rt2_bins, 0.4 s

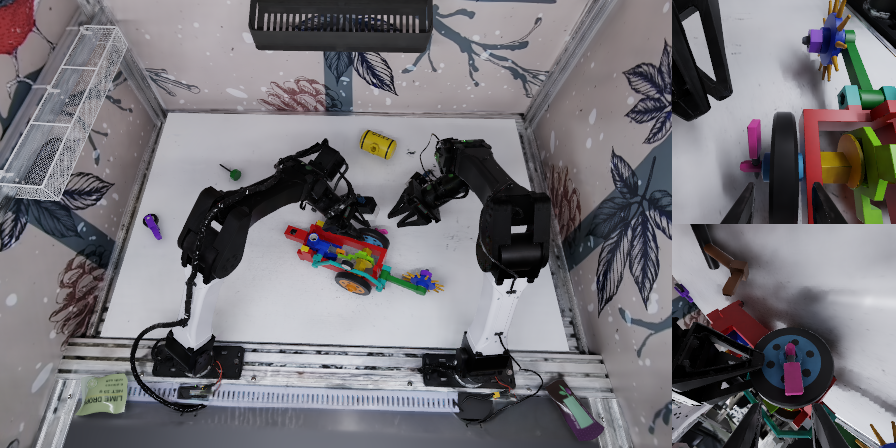R 330 -145 99, -24 71 -66, -32 -70 -64, 34. L 306 -64 77, -30 -73 -62, -93 36 3, 37. Camera -100 -22 908, 45 3 -89, 4 -100 -1

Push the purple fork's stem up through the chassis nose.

0 126 135 155 119 112 148 159 131 136 134 128 128 128 154
